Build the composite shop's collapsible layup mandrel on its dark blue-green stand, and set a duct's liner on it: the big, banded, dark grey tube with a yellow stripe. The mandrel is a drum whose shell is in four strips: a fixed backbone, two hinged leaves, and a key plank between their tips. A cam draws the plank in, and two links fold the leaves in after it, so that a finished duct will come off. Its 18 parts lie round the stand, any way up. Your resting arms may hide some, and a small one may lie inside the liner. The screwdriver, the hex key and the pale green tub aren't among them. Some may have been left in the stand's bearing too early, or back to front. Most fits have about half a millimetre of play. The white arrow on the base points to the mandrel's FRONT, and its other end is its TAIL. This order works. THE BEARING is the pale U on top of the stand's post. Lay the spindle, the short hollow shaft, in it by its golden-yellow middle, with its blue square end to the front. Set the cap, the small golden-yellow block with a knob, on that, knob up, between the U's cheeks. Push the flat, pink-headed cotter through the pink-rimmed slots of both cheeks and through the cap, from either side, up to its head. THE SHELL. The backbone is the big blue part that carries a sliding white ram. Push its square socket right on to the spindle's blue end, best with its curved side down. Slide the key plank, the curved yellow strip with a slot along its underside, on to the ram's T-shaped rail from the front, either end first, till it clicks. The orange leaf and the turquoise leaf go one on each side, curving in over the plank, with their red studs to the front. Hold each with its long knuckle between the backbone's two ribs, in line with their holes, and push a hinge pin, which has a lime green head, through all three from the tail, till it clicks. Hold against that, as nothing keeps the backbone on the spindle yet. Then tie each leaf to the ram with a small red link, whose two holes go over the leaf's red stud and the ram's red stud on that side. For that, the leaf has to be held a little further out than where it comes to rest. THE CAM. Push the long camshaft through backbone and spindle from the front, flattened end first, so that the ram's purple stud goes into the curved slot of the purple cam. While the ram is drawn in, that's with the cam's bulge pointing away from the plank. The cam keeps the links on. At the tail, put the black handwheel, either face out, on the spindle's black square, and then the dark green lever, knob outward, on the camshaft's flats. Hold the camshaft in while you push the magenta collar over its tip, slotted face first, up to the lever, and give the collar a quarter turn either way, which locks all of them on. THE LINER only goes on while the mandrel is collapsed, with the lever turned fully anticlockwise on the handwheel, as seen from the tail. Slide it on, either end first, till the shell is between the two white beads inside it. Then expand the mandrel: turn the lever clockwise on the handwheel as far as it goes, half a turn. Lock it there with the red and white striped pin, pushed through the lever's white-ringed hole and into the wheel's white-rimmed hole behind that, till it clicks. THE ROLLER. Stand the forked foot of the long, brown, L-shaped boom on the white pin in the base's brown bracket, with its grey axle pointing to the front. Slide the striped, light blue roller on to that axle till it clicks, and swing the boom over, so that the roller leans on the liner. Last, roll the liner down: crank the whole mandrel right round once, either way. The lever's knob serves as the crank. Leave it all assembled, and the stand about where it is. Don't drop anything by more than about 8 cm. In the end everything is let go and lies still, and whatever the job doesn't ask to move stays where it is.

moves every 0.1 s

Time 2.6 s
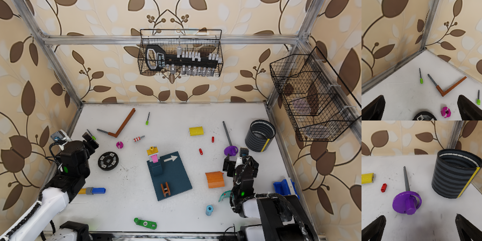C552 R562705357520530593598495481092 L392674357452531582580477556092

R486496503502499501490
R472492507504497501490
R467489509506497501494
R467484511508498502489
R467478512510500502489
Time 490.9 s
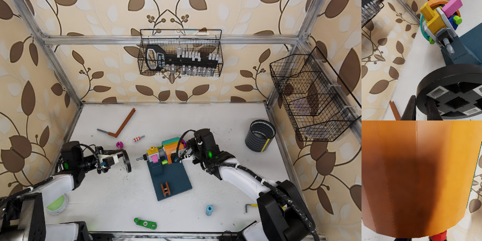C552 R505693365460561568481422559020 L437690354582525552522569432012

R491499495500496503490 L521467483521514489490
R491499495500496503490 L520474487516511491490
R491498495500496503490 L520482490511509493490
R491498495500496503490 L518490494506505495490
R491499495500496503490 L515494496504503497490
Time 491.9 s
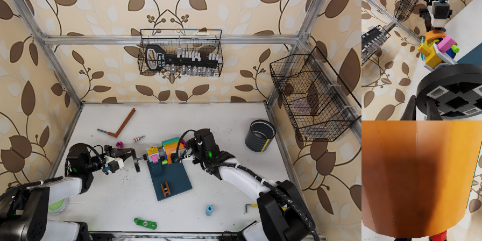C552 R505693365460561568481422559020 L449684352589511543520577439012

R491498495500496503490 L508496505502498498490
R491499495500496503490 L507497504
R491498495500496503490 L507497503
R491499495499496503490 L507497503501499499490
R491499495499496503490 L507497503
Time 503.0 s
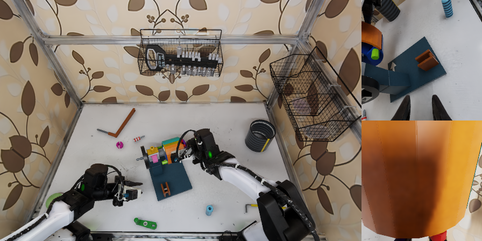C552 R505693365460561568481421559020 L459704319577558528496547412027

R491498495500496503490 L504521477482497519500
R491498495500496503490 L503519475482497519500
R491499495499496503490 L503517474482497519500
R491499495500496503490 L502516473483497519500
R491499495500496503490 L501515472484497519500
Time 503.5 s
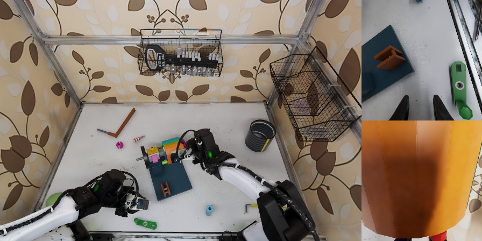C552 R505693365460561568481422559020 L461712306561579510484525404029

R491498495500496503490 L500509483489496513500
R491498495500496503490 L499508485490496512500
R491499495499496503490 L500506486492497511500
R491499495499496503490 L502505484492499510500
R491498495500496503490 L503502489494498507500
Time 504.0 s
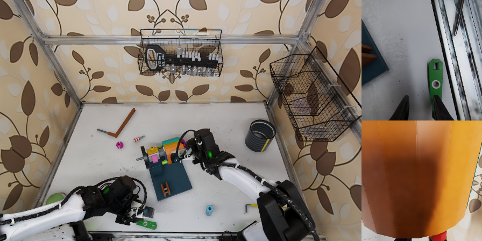C552 R505693365460561568481422559020 L460716298548588499480510402029

R491498495500496503490 L501502493495498506500
R491498495500496503490 L502502494496498506500
R491499495499496503490 L503501493497499505500
R491498495500496503490 L503501493497500505500
R491498495500496503490 L503500495497499504500
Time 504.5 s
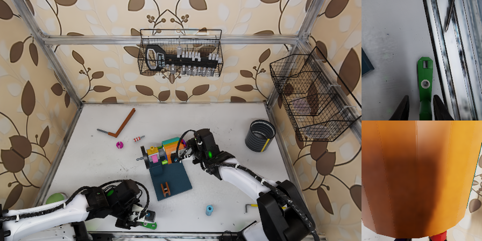C552 R505693365460561568481421559020 L459719294541591495479504402029

R491499495499496503490 L503501495497499505500
R491498495500496503490 L504501494497500505500
R491498495500496503490 L504499496498500503500
R491499495499496503490 L504497500
R491499495499496503490 L504496502
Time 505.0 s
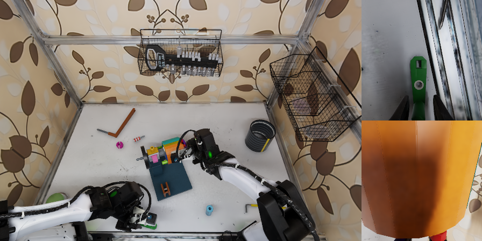C552 R505693365460561568481421559020 L459720292537592492478500402029

R491498495500496503490 L505496502
R491498495500496503490 L505496502
R491498495500496503490 L505496502
R491499495499496503490 L504497501
R491499495499496503490 L502498500
R491498495500496503490
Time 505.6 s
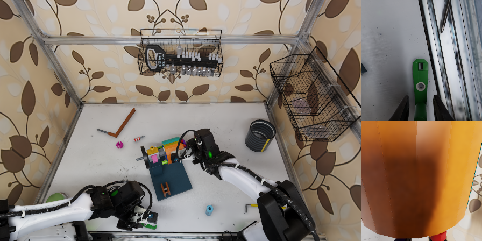C552 R505693365460561568481421559020 L460719293538592492479500402029

R491498495500496503490
R491498495500496503490
R491498495500496503490
R491498495500496503490
R491499495499496503490
R491499495499496503490 L506505502501499499500
R491498495500496503490 L512511504502499498500
R491498495500496503490 L513515503502499498500
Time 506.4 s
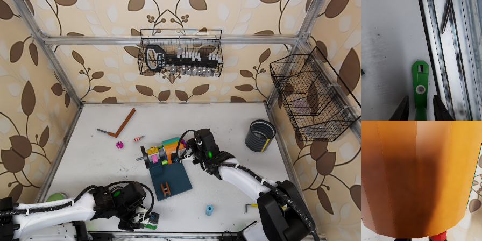C552 R505693365460561568481421559020 L461721293537593492479500402029

R491499495499496503490 L511517503502499497500
R491498495499496503490 L507517501
R491499495500496503490 L504518499500499499500
R491498495500496503490 L502516498
R491499495499496503490 L500514498500500501500
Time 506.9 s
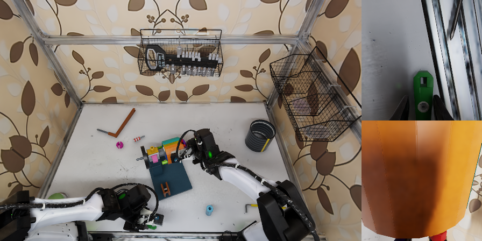C552 R505693365460561568481421559020 L464726293537592493480500402029

R491499495499496503490 L498511498
R491498495500496503490 L498509498
R491498495500496503490 L497507498
R491498495500496503490 L496507498
R491498495499496503490 L496507498499500500471
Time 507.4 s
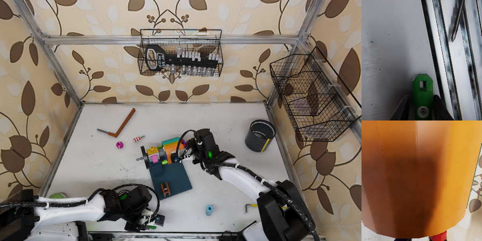C552 R505693365460561568481421559020 L465727293537592493480501402027

R491499495499496503490 L495507498499500500471
R491498495500496503490 L495507498499500501477
R491498495500496503490 L495506498499500501477
R491499495500496503490 L495506498499500501477
R491499495499496503490 L493499497499500502490
R491498495500496503490 L491492495498500503490
R491498495500496503490 L493480497499500502490
R491499495499496503490 L498466500500500500490
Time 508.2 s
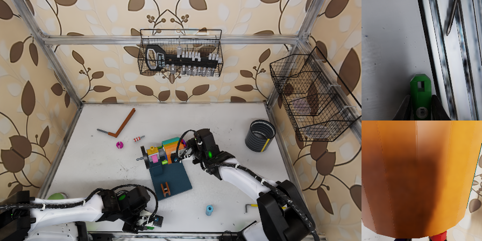C552 R505693365460561568481421559020 L463725292535593492480499402024

R491498495500496503490 L503469502
R491499495499496503490 L503479502
R491498495500496503490 L497493499
R491498495500496503490 L496497498
R491499495499496503490 L499496500
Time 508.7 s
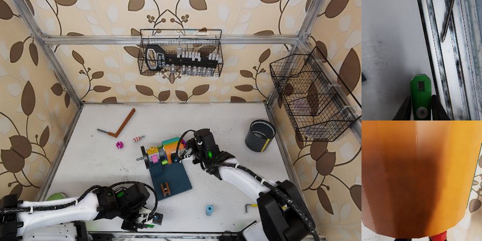C552 R505693365460561568481421559020 L464720292536593492480500402024

R491499495499496503490 L501495501
R491498495500496503490 L502495501
R491498495500496503490 L503495502
R491498495500496503490 L502496502
R491498495500496503490 L501498501
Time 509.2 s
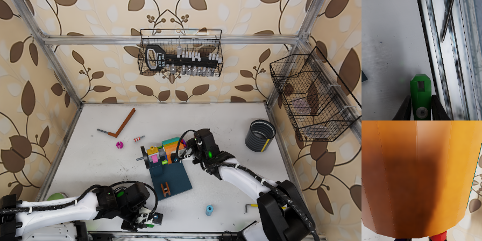C552 R505693365460561568481421559020 L464719292536593492480500402024

R491498495500496503490
R491498495500496503490
R491498495500496503490
R491498495500496503490
R491499495499496503490 L491501511500491500490
R491498495499496503490 L481502522500483500490
R491498495500496503490 L472503530500476500490
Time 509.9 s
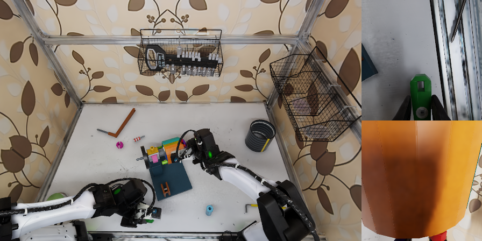C552 R505693365460561568481421559020 L462717297539592497490502401024

R491499495499496503490 L467507529499475502490
R491499495499496503490 L465510526498475502490
R491498495500496503490 L466510525498475502490
R491498495500496503490 L465510525498475502490
R491498495500496503490 L467509525499476501490
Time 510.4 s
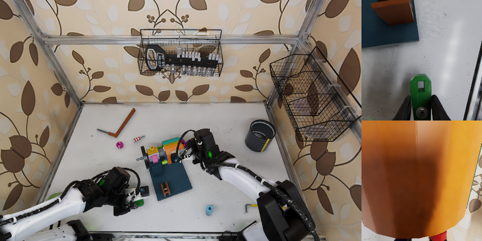C552 R505693365460561568481421559020 L450717311539591512524502403024

R491498495499496503490 L466509524499475501490
R491498495499496503490 L467509523499475501490
R491499495499496503490 L468508525500475500490
R491498495500496503490 L468507527500475500490
R491498495500496503490 L468506529500474500490
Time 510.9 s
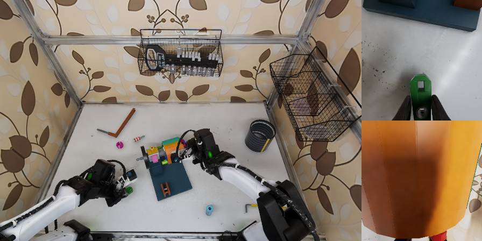C552 R505693365460561568481421559020 L437718322533591525556503417024

R491499495499496503490 L469506530500474499490
R491498495500496503490 L471506533499475499490
R491498495500496503490 L474503536501477499490
R491498495499496503490 L483500530502484500490
R491499495499496503490 L488500529503487500490
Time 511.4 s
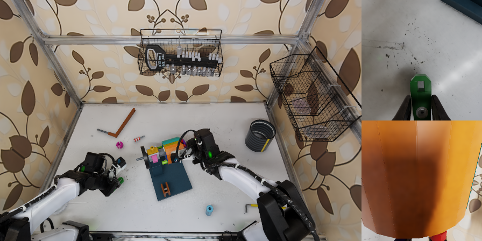C552 R505693365460561568481421559020 L427720332524592531577501437024

R491499495500496503490 L490503526503489499490
R491498495500496503490 L491505522502490499490
R491498495499496503490 L493508517502493500490
R491498495499496503490 L496509513502495500490
R491498495500496503490 L497509511502497500490
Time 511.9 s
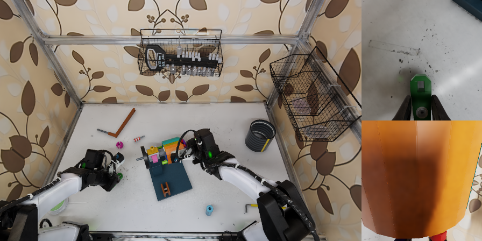C552 R505693365460561568481422559020 L424722338522592534582501443024

R491499495499496503490 L497510508501497500490
R491499495499496503490 L497511504
R491498495500496503490 L497513501
R491498495500496503490 L497515498499499501490
R491498495499496503490 L497517494497499501490
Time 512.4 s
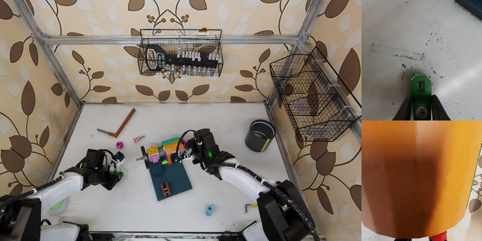C552 R505693365460561568481422559020 L424724340522591535583502444024

R491499495499496503490 L497514494497499501490
R491498495500496503490 L497511495
R491498495500496503490 L497509496
R491498495500496503490 L497509496
R491499495499496503490 L497509496
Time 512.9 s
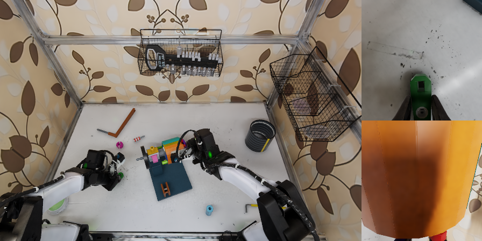C552 R505693365460561568481422559020 L424726339522591534583501444024

R491498495500496503490 L497508496
R491498495500496503490 L498505498
R491498495500496503490 L499502500
R491499495499496503490
R491498495500496503490
R491498495500496503490
R491499495499496503490
R491499495499496503490
R491498495500496503490
R491498495500496503490
R491498495499496503490
R491498495499496503490 L500501499500500500514
R491498495500496503490 L500501499500500500513
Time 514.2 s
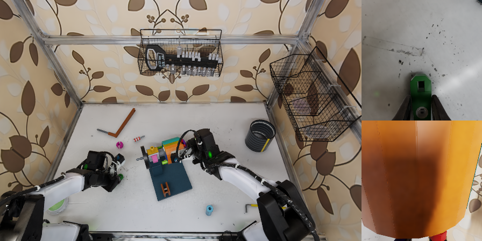C552 R505693365460561568481421559020 L423727338521592533583501445030

R491498495500496503490 L500501499500500500511
R491498495499496503490
R491499495499496503490 L501497501
R491499495500496503490 L501497501
R491498495500496503490 L499491495499500500500
R491499495499496503490 L497486490498501500500
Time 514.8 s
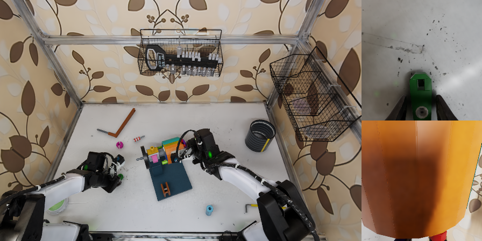C552 R505693365460561568481422559020 L423728337521592533584501445036

R491499495499496503490 L495473489499500500500
R491498495500496503490 L494464492501500500500
R491498495500496503490 L497471495
R491498495500496503490 L499484495
R491498495499496503490 L500496493497503500500
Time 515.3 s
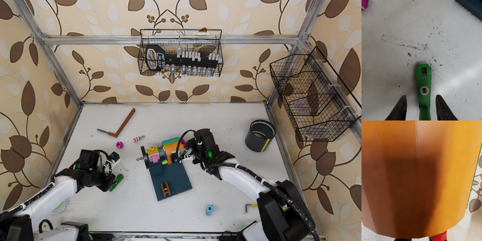C552 R505693365460561568481422559020 L421719336520591535585502447036

R491499495499496503490 L501499495498502500500
R491498495500496503490 L501497498
R491498495500496503490 L502497499
R491498495500496503490 L502496500
R491499495499496503490 L502496501
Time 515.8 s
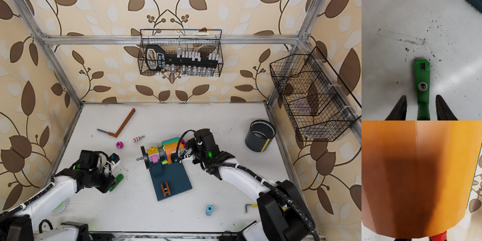C552 R505693365460561568481422559020 L421719334520592533584501446036

R491499495499496503490 L503496502
R491498495500496503490 L502496502
R491498495500496503490 L502497502
R491499495499496503490 L501498501
R491498495500496503490
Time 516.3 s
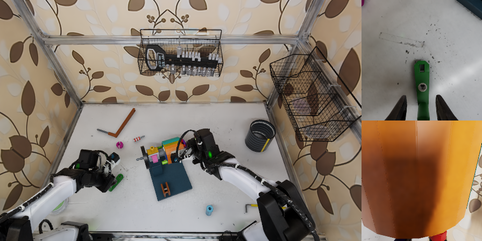C552 R505693365460561568481422559020 L421718335521592534584501446036

R491499495499496503490
R491498495499496503490
R491498495500496503490 L502501503492499504506
R491498495500496503490 L504502506485498508506
R491498495499496503490 L505503509479497512510
R491499495499496503490 L502507505476495515507
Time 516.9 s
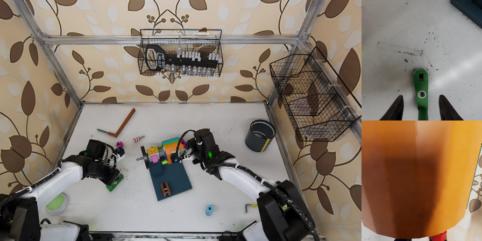C552 R505693365460561568481422559020 L425716340516596523583499444045

R491498495500496503490 L498509498474494517506
R491498495500496503490 L496508495472493518500
R491498495499496503490 L495508493476494516500
R491499495499496503490 L493507491481495513500
R491498495500496503490 L493507488485496511500
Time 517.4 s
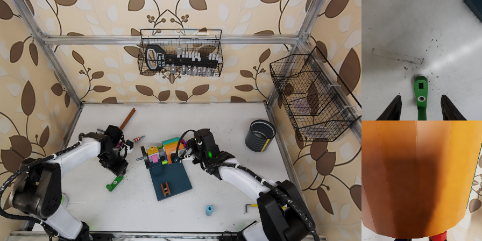C552 R505693365460561568481422559020 L427717344503600501585498447049

R491499495500496503490 L494506490487497510500
R491499495499496503490 L496507494488498509500
R491498495499496503490 L496507495489498509500
R491498495500496503490 L495507492491498508500
R491498495500496503490 L494506490493498507500
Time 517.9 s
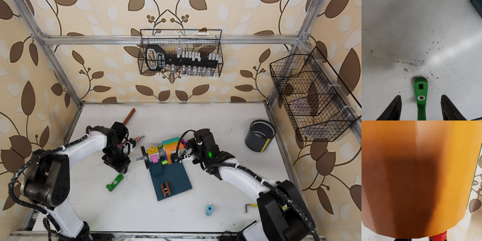C552 R505693365460561568481422559020 L428717346499600493585498448049

R491498495500496503490 L493506488494498506500
R491499495499496503490 L493506490494498505500
R491498495500496503490 L493506491495499505500
R491499495499496503490 L494505492496499504500
R491499495499496503490 L496504495497499503500
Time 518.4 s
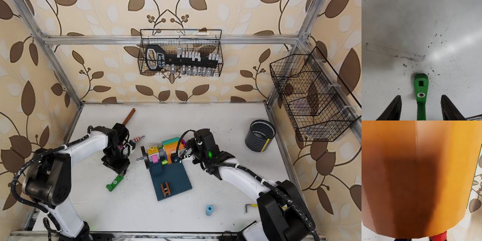C552 R505693365460561568481422559020 L427718344495599489586499449049

R491498495500496503490 L498502497
R491498495500496503490 L499502498
R491498495499496503490
R491498495499496503490
R491499495500496503490
R491499495499496503490
R491498495499496503490 L501507502501501500500
R491498495500496503490 L501514503503501499500
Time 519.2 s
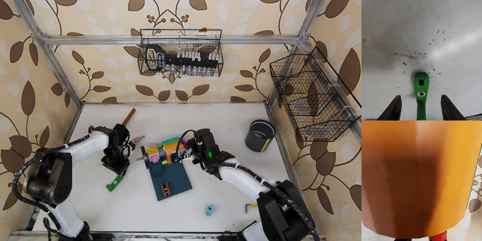C552 R505693365460561568481422559020 L426719343494599488586499449049

R491498495500496503490 L500520502
R491498495500496503490 L499523500502501500500
R491498495500496503490 L499521500
R491499495499496503490 L499519501
R491498495499496503490 L499516500501501500500
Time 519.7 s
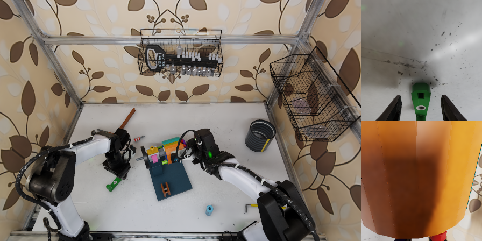C552 R505693365460561568481422559020 L426725342493599488586500449049

R491498495500496503490 L499514499
R491498495500496503490 L499511500
R491498495500496503490 L499508499
R491498495500496503490 L499506500
R491499495499496503490 L499506500
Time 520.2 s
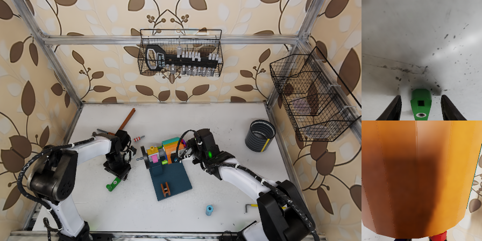C552 R505693365460561568481422559020 L426727342493599489586500449049

R491499495499496503490 L499506499500501500460
R491498495500496503490 L499505499499501500460
R491498495500496503490 L499504499499501500470
R491499495499496503490 L499504499499501500476
R491498495499496503490 L499504499499501500476
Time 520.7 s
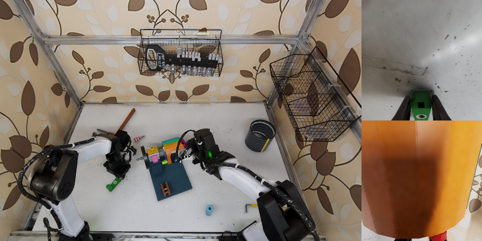C552 R505693365460561568481422559020 L426728342493599489586500449025

R491498495500496503490 L499504499499501500476
R491498495500496503490 L499496497
R491499495499496503490 L498487495498501500490
R491499495499496503490 L499476497
R491498495500496503490 L499464499500500500490
R491498495500496503490 L501465503
R491498495499496503490 L501471504503500499490
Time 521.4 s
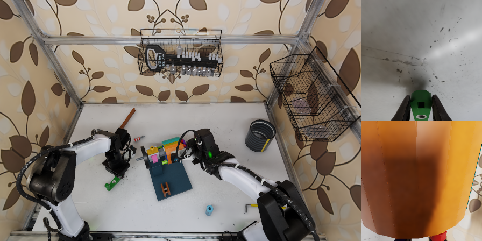C552 R505693365460561568481422559020 L426724342493599486586499448026

R491498495499496503490 L500478501
R491498495500496503490 L500482501
R491498495500496503490 L500482502
R491499495499496503490 L501482503503500499490
R491498495499496503490 L501484504503500499490
